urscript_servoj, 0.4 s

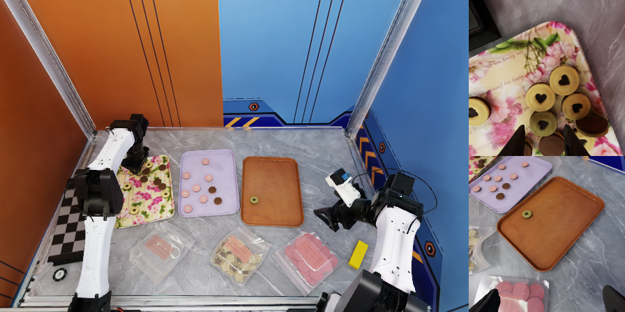R joints -32 71 58 -60 -47 -66, 271 -331 192, 57 51 -64, 66 -76 -1, 93. L joints -3 150 142 -77 -13 -80, 522 321 39, 10 24 -97, 97 -22 5, 36. Camera -128 -62 881, 64 0 -77, 0 -100 -1
servoj([-0.5616, 1.2426, 1.0206, -1.0536, -0.8223, -1.1487]) # right
rq_move(2) # right
servoj([-0.0470, 2.6112, 2.4714, -1.3413, -0.2354, -1.3882]) # left
rq_move(156) # left

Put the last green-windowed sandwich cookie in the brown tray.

rq_move(1) # right
servoj([-0.0549, 2.6132, 2.4790, -1.3522, -0.2354, -1.3836]) # left
rq_move(155) # left
